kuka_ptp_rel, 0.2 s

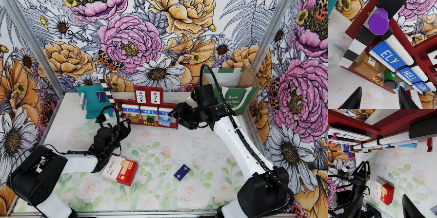R joints 16 87 83 -46 -27 44, 355 -115 254, 42 61 -67, -11 -70 -71, 56. L joints -28 96 35 49 -9 -52, 411 119 138, 93 -31 -22, -5 -66 75, 54. Camera -135 -58 885, 65 -1 -76, -1 -100 1

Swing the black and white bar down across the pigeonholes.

R: GRIP(56.0)
L: PTP_REL {A1 7.84, A2 -6.50, A3 -2.17, A4 -1.98, A5 7.41, A6 -4.64}
L: GRIP(53.0)
